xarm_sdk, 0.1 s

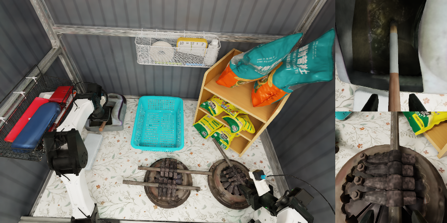R 184 -324 97, 67 39 -63, 47 -88 -5, 43. L 477 385 121, 30 14 -94, 10 -99 -12, 35. Camera -47 17 871, 62 2 -78, 6 -100 2
right.set_servo_cartesian([183.6, -323.6, 96.9, -175.2, -50.9, 24.1])
right.set_gripper_position(409)
left.set_servo_cartesian([477.3, 385.3, 121.1, -172.8, -18.3, 3.7])
left.set_gripper_position(332)

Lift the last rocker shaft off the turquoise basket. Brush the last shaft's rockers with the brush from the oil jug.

right.set_servo_cartesian([181.7, -328.5, 137.1, -177.0, -48.8, 25.2])
right.set_gripper_position(413)
left.set_servo_cartesian([477.3, 385.4, 121.1, -172.8, -18.3, 3.7])
left.set_gripper_position(341)
